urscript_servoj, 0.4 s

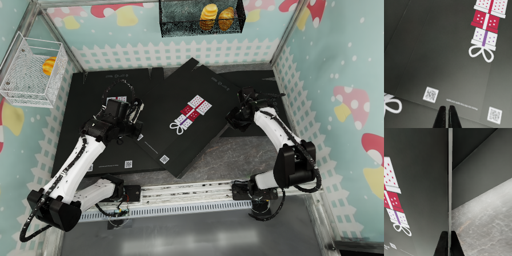R joints 11 82 60 -50 -14 56, 288 -203 117, 22 29 -93, -63 -68 -37, 2. L joints -21 58 55 -52 5 5, 245 199 189, 50 -27 -82, -44 -90 3, 0. Camera -166 -7 965, 46 -2 -89, -2 -100 1
servoj([0.2002, 1.4267, 1.0430, -0.8810, -0.2468, 0.9803]) # right
rq_move(251) # right
servoj([-0.3716, 1.0167, 0.9616, -0.9117, 0.0806, 0.0875]) # left
rq_move(255) # left

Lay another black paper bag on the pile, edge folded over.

servoj([0.1658, 1.3839, 1.0337, -1.0018, -0.1471, 1.1140]) # right
rq_move(255) # right
servoj([-0.5723, 1.0875, 0.9587, -0.7906, -0.0189, -0.0447]) # left
rq_move(254) # left
